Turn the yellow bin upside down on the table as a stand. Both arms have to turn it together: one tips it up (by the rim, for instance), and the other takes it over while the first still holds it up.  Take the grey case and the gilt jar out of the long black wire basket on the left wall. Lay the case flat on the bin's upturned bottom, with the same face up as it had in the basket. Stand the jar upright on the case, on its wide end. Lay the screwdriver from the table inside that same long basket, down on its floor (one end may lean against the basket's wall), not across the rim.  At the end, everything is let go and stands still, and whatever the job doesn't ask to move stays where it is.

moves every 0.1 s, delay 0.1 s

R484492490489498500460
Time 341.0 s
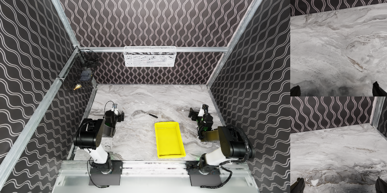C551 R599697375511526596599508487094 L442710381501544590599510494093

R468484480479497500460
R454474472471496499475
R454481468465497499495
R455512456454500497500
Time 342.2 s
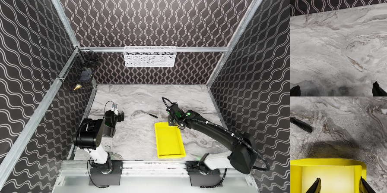C551 R542691345498592540600500505051 L442710381501544590599510494093

R450510448468502497500
R455508451471502497500
R461506455473502497500
R474503463479502497500
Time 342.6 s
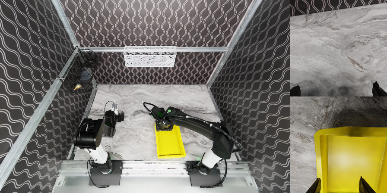C551 R524695333498599513600501507051 L442710381501544590599510494093

R482501471483502497500
R494499480488502497500
R500498486492502497500
R504497490495502497500
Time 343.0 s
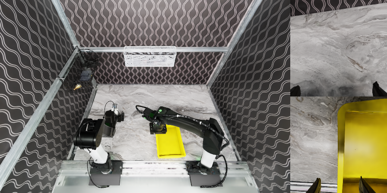C551 R518696328498600501600502506051 L442710381501544590599510494093

R504497493497501497500
R503497495498501497500
R503497495498500497500
R502498496
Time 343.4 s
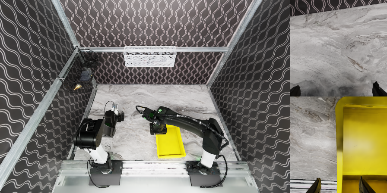C551 R518696327499600500600501505051 L442710381501544590599510494093

R502499497
R502500498
hold
hold
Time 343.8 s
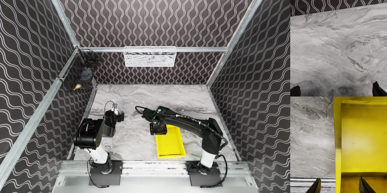C551 R519695326501600498600499505051 L442710381501544590599510494093

hold
hold
R497519500501501501500
R495539499
R496549498
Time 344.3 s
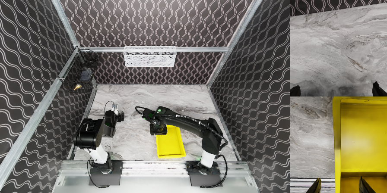C551 R519697326502600498600498504051 L442710381501544590599510494093

R495547501501502501500
R492538505502502503500
R492532506503501504500
R494522505502501503500
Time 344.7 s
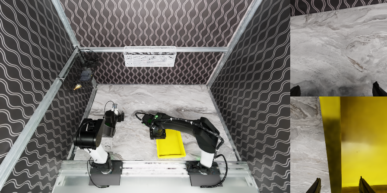C551 R519712324503600497600497503051 L442710381501544590599510494093

R496514503502500503500
R497507503501500502460
R499505501501500501460
R501504501501500501468
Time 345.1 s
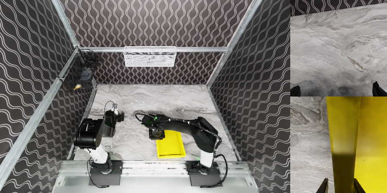C551 R518714325502600498600498503012 L442710381501544590599510494093

R501504500501500501488
R501504500500500500491
R501503500500500500492
R501503500500500500491
R500476502503504509491
R500449503506507517492
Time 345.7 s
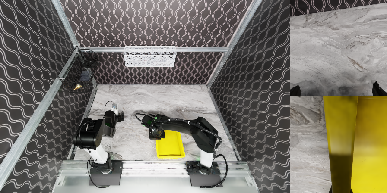C551 R518714325501600498600499503009 L442710381501544590599510494093

R497431513510511527492 L507478491496504500500
R493420524513514534492 L514457483491508501500
R495428532513515536491 L520436477489511501500
R495439534512515535491 L524434475485514501500
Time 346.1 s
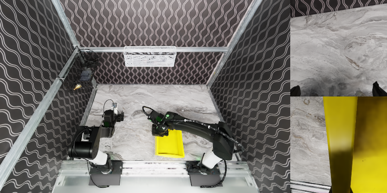C551 R518696328477597509597524494009 L443700378503544590599510492093

R491444535512514535492 L526453467477515502500
R487441537513513537492 L526470459470516503500
R485438538515513540491 L532475454468516504500
R485437539517514541492 L535470452470517504500
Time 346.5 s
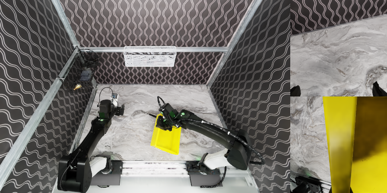C551 R519684337452585523584552483009 L451674374514551585597510478093

R485440538518514542492 L543469450472517504500
R484440538519513543492 L544471449473517504500
R484442538520514545492 L550481450472516504500
R485440538522514546492 L551489452472514504500
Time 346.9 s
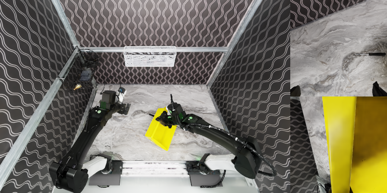C551 R518678346434564540560576477009 L467658363528567569590507457093

R487438535523513544492 L553494453473512505500
R489433534523512541492 L553494455475511505500
R491432530522510536492 L545494460479508505500
R494438526520509530492 L538494466481506504500
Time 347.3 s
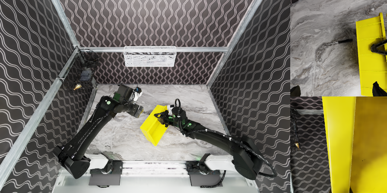C551 R515676352425538554531593479009 L488652351537581546580498440093

R498447519517507522492 L524496473485503504500
R501454514514505517492 L517497479488502503500
R502459511512504513492 L506499485491500503500
R502464509511503510492 L500500490494499502500
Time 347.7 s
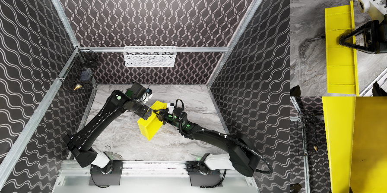C551 R513670356423522560516598485009 L499651343536587532576492435093

R502468508510503508492 L497500494496499501500
R503470508510503508492 L497499495
R502472507509502507491 L498498496
R501476505507502506491 L499498496
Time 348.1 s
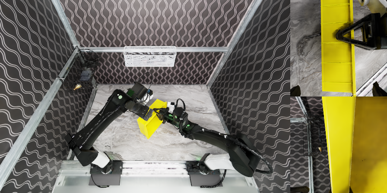C551 R514667357423518562513598488009 L499651343535588531576492436093

R500481502505501504491 L500498497
R499486500504500503492
R499489500503499502491
R499491499
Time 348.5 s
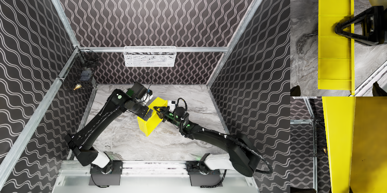C551 R514664358424512564509599492009 L498650342535589530577491436093

R499493499
R499494499
R499495499
R499496499
